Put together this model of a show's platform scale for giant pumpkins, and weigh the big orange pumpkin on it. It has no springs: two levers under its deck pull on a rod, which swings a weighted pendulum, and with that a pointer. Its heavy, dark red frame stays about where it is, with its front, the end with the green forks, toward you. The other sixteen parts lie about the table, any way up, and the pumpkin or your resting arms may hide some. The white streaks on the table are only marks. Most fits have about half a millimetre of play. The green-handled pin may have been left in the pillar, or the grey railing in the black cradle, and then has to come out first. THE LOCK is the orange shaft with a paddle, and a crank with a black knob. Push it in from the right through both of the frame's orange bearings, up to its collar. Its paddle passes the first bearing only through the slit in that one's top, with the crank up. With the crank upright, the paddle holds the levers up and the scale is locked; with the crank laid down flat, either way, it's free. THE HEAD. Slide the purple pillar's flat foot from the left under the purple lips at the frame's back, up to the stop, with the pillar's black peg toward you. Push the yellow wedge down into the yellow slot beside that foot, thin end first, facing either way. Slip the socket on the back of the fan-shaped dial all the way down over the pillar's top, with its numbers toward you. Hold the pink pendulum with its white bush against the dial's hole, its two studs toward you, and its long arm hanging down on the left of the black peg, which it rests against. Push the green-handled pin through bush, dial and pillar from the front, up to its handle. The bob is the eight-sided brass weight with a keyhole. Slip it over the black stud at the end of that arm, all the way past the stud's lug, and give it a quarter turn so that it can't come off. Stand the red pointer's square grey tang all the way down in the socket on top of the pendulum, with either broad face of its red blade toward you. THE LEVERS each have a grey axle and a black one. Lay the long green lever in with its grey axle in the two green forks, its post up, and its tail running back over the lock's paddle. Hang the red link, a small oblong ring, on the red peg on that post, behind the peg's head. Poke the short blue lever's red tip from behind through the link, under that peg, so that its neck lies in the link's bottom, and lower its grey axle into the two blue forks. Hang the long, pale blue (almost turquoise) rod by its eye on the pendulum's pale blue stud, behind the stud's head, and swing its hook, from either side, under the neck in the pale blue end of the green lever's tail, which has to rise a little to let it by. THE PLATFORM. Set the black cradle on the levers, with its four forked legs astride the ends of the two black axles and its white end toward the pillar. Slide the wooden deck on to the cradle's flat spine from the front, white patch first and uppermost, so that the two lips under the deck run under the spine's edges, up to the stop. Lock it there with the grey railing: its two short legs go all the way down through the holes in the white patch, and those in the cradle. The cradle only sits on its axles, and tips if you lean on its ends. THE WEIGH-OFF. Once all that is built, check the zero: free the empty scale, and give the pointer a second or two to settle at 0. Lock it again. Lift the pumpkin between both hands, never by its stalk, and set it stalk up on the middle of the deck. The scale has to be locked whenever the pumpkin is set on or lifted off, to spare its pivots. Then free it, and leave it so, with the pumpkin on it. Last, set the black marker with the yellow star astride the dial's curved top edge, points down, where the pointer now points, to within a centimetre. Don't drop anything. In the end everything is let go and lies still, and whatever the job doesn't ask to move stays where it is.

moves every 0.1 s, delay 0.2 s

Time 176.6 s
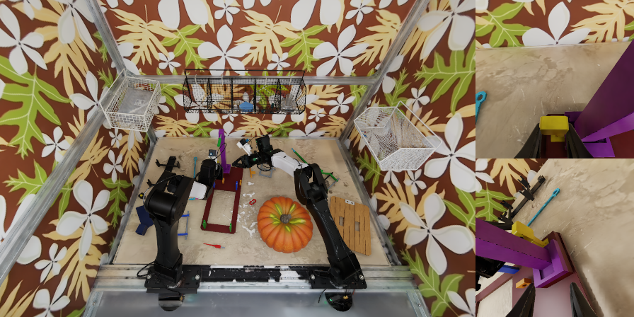C551 R496709405411545503534562571035 L474705403512544589599498488025

L499501499
L499501499
L499501499
L499501499
L499501499
L499501499
L501502499
L503503499
L503503499499501501490
L503504500
L502504500
L503504500
L503504500
L503504500
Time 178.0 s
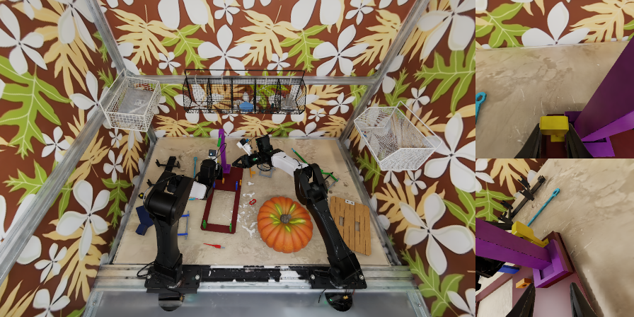C551 R496709405411545503534562571035 L474705403512545589599499487025

L502504500
L501504500
L501504500
L501504500
L500504500
L500503500
L501503500
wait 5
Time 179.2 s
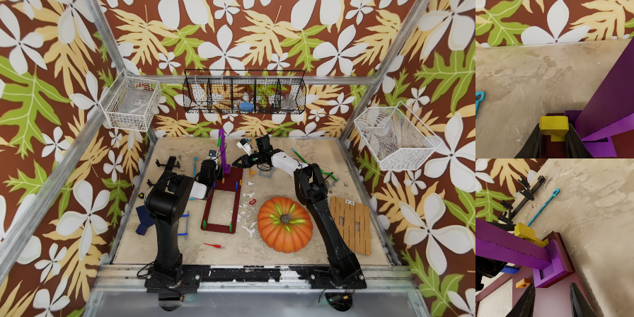C551 R496709405411545503534562571035 L474706403512545588599499487025

L501503500
L501507500
L501506500
L502507500
L502506500
L502506500
L502506500
L503509500
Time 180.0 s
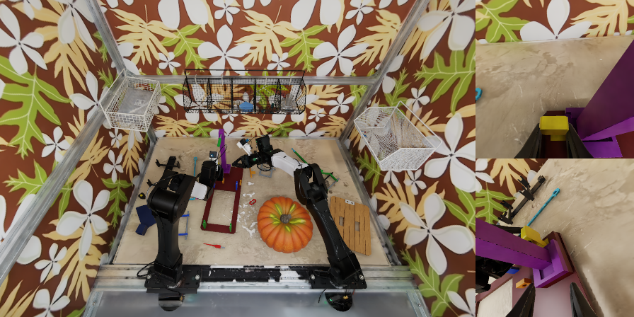C551 R496709405411545503534562571035 L474709403512546588599499487025

L503510500
L502509500
L502509500
L502509500
L503509500
L503509500
L502509500
L502509500
L502509500
L502509500
L502509500
L502509500
L503509500
L502509500
L503512500500500500490
L505515500
L505515500
L504515500
L504515500
L504515500
L504515500
L504515500
L504515500
L504515500
L504515500
L504515500
L504515500
L504515500
L504515500
L504515500
L504514500500500500490
L504513500501500501490
L504513500
L505514500501500502490
L501514500500499499490
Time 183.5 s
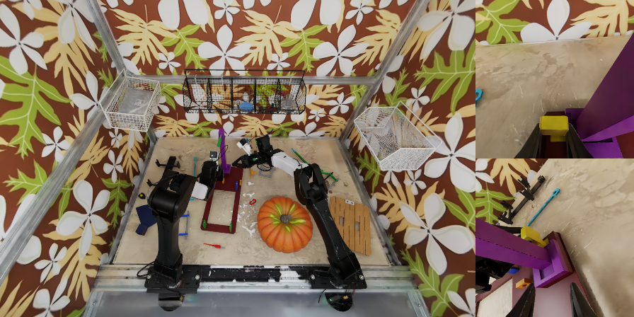C551 R496709405411545503534562571035 L475708403511545589599500487025

L497514501500499496490
L496514501500499496490
L499515501500499497490
L504515500
L505515499500500499490
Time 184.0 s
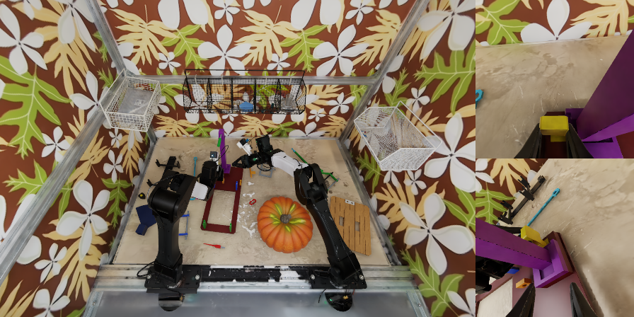C551 R496709405411545503534562571035 L475708403511545589599501487025

L500515500
L497515501
L498515501
L498515501
L499515501
L498515501
L498515501
L499515501
L499515500
L499515500
L498515501
L499515501
L499515501
L499515500
L498515501
L499508501500499499514
L500501501500500500505
hold
L499500499
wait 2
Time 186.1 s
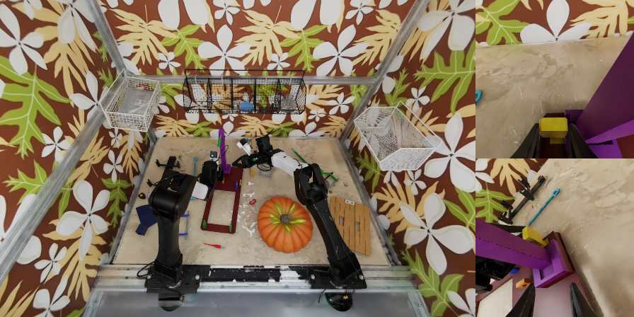C551 R496709405411545503534562571035 L475709404511545589599501487030

hold
L498500499
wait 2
L499500499498500500500
L500499499
L500499499497500500500
L500497499497500500500
L500496500497500500500
L500495501
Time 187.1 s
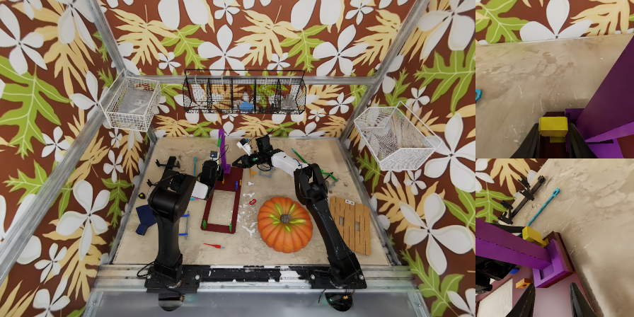C551 R496709405411545503534562571035 L475709403511547587599501487030

L501494502498500500500
L501493502
L501492503499500499500
L501491503
L501490504
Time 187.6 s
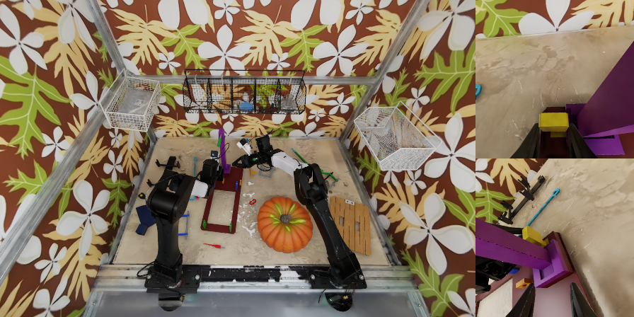C551 R496709405411545503534562571035 L474710403510552585599502487030

L501490504
L502490504502500498500
L501490504503500498500
L501490505503500498500
L501490505503499498500
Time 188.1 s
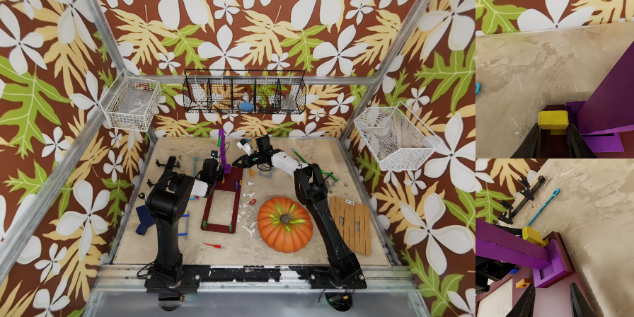C551 R496709405411545503534562571035 L474710402510554584599502486030

L501490505503499498500
L501490505503499499500
L501490505504499499500
L501490505504500499500
L502490505504500499500
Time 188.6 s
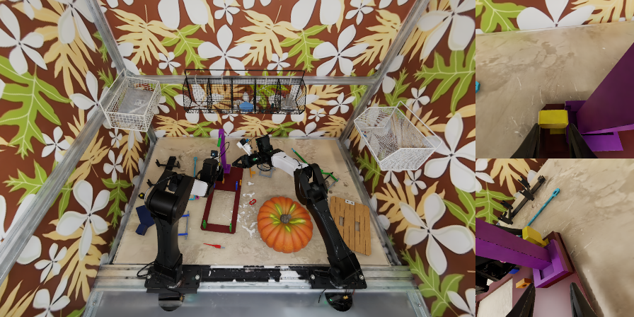C551 R496709405411545503534562571035 L475710402511554583599501487030

L502490505504500499500
L502491505504500499470
L502491505504500499470
L502491505504500499476
L502491505504500499476
L501491505503500499476
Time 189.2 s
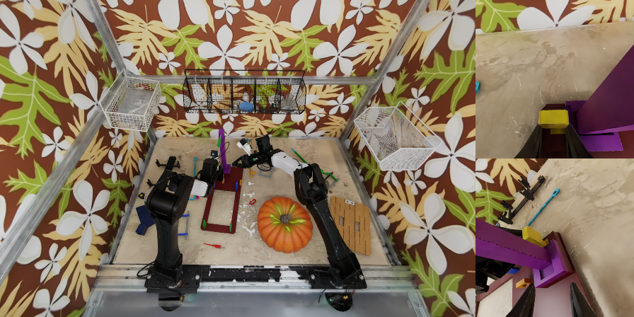C551 R496709405411545503534562571035 L474710402510554583599501487024

L501491505503500499490
L501491505503500499490
L502492504503500499490
L502492504503500499490
L501492504503500499490
L501492504503500499490
L501492504503500499490
L502492504503500499490
L501492504503500499490
L501492504503500499490
L501493504503500499490
L501493504503500499490
L502493504
L501493504
L501493504
L501493504
L501493503
L501493503
L501493503
L501494503
L501494503
L501494503
L501494503
L502497502503500499490
L503500501504501499490
L504502500504501499490
L503506499504500499490
L501513497
L499519494501500501490
L498523492
L497534487494500503490
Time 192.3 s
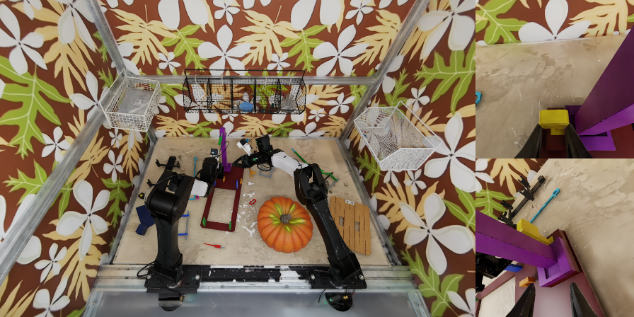C551 R496709405411545503534562571035 L476704406512544589599499487024

L494557478483500506490
L493569474477500508490
L493575473475500509490
L493577472474500509490
L493576473474500509490
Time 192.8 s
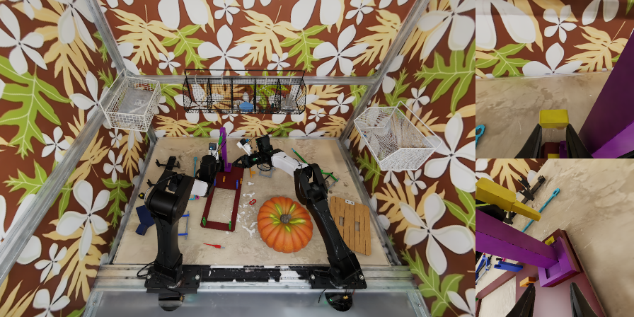C551 R496709405411545503534562571035 L477693410514527595599496487024

L493571474475500509490
L493556479479500507490
L494538484485500506490
L495529487487500505490
L495529488487500505490
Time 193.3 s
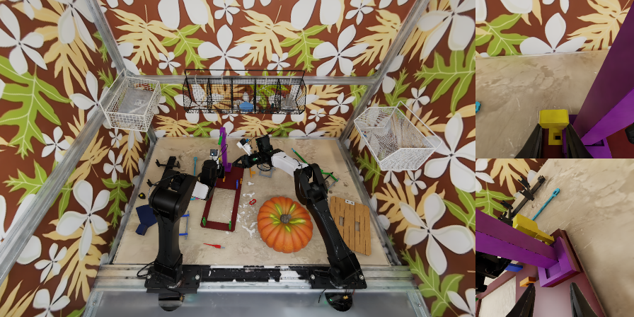C551 R496709405411545503534562571035 L476704406513538591599498486024

L495528488487500505490
L495528488487500505490
L495528488488500505490
L495527488488500504490
L495526488488500504490
L496526488489500504490
L496526489489500504490
L496526489489500504490
L496525489489500504490
L496525489489500504490
L496525489489500504490
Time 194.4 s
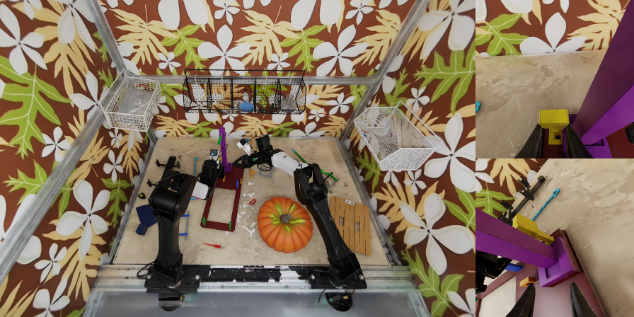C551 R496709405411545503534562571035 L476704406513539591599498486024

L496525489490500504490
L496525489490500504490
L496525489490500504490
L496525489490500503490
L496525489490500503490
L500500500500500500490
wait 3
L497500499
L494498499
L494498499
L496498498
L496498499498500500490
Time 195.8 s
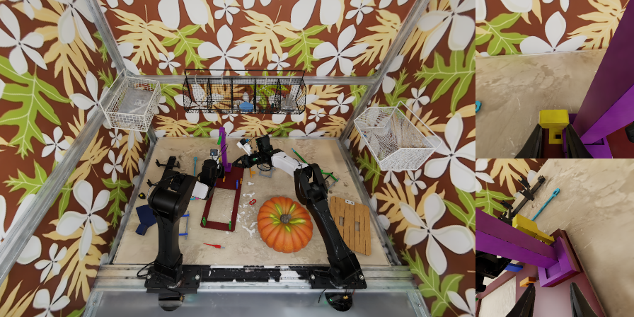C551 R496709405411545503534562571035 L476704406513539591599499486024

L499491502
L500491502500501499490
L500491503499501499490
L500491504
L500490504500500498490
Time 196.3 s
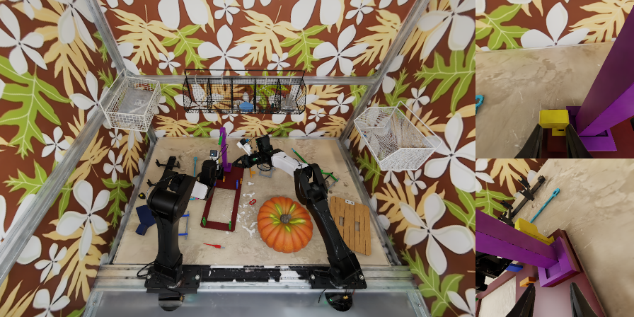C551 R496709405411545503534562571035 L475707404512544589599500486024

L501489503500500499490
L501489503
L500489503500500499490
L500490502
L500490502500500499490
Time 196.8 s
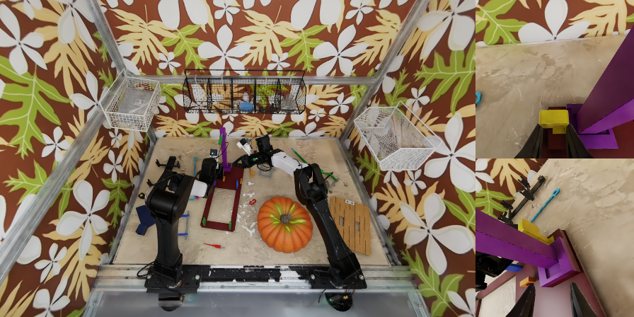C551 R496709405411545503534562571035 L475707404513548587599500485024

L501490503500500499490
L501490503
L501491503500500499490
L501491503500500499490
L501491503499500499490
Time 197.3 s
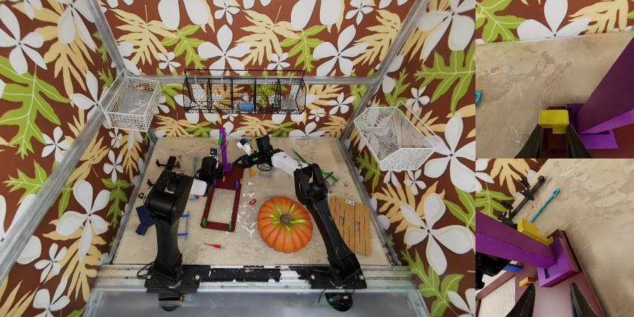C551 R496709405411545503534562571035 L475707404513551585599500485024

L501491503
L501492503500501499490
L501492503500501499490
L501492503499501499490
L502492503
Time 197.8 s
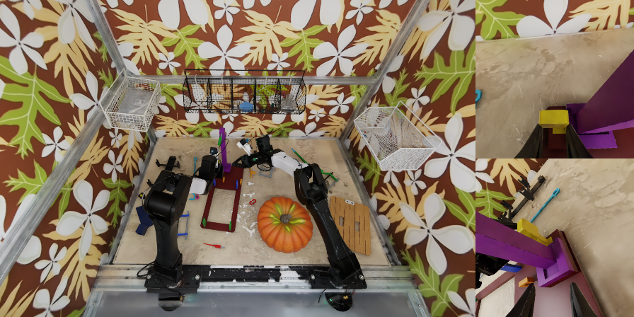C551 R496709405411545503534562571035 L474707404513554583599500485024

L502493503
L502495503500500499490
L501494503
L501494503
L501494502
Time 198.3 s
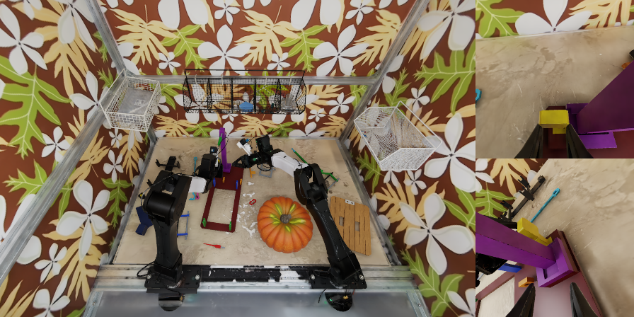C551 R496709405411545503534562571035 L474707404513556582599499484024

L501494502
L502494502
L502495502
L502495503
L502495503
L502495503
L502495503
L501495503
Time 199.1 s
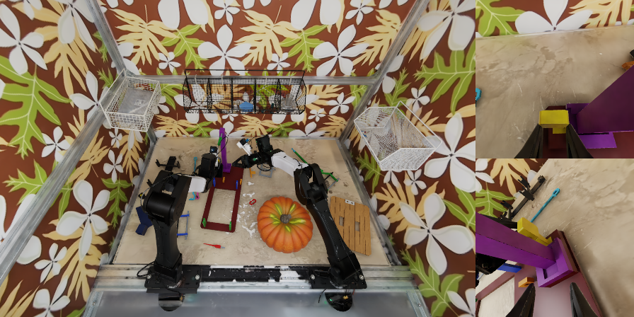C551 R496709405411545503534562571035 L474707404513556581599499485024

L501495503
L501495503
L503497502502501500490
L505498501503501499490
L505501500
L503503500502501499490
L503505501
L503507501
L503508501
L504510501
L504512501
L504514501
L504514501
L504514501
L504513501
L504513501
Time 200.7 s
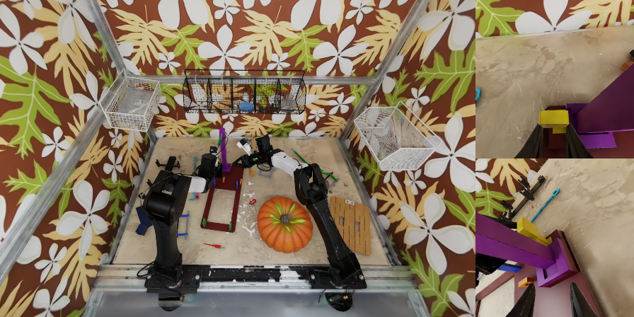C551 R496709405411545503534562571035 L474707404513556582599499485024

L504513501
L504510501
L503505501
L502500501
L502500501
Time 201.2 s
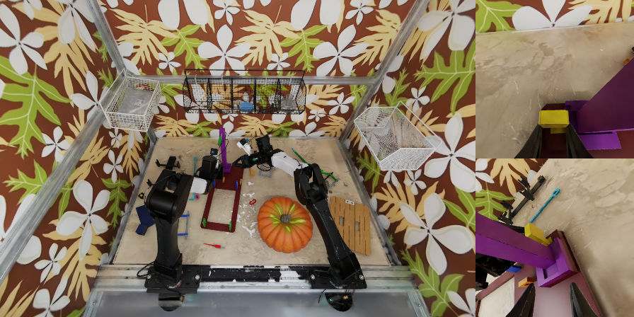C551 R496709405411545503534562571035 L475710404514556582599499484024

hold
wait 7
L501502500499500500490
L501505498
L501507497498501500490
L501510495497501501490
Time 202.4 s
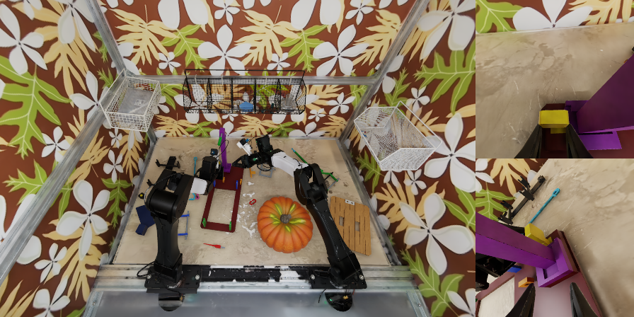C551 R496709405411545503534562571035 L475710404513555582599499485024

L501512494496501501490
L500514493495501501490
L500514493495501501490
L500514493495501501490
L500514493495501501490
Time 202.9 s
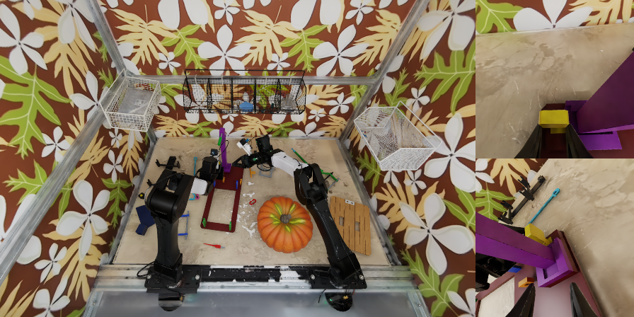C551 R496709405411545503534562571035 L475710404513555583599499485024

L500514493495501501490
L500514493495501501490
L500514493495501501490
L501514493494501501490
L500514493494501501490
